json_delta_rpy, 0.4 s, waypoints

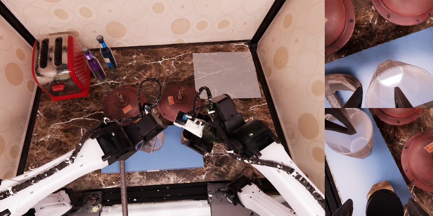R 201 -137 190, 22 51 -83, 91 -42 -2, 72. L 210 16 164, 33 -16 -93, -35 -94 4, 41. Camera 47 -44 800, 39 -1 -92, -6 -100 -2

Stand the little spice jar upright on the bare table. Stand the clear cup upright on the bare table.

{"right": {"position": {"x": 4.7, "y": -3.5, "z": -5.7}, "rotation": {"roll": -0.8, "pitch": -0.1, "yaw": -1.7}}, "left": {"position": {"x": 4.2, "y": 3.4, "z": -5.8}, "rotation": {"roll": 0.2, "pitch": 0.0, "yaw": 0.4}, "grip": 0.43}}
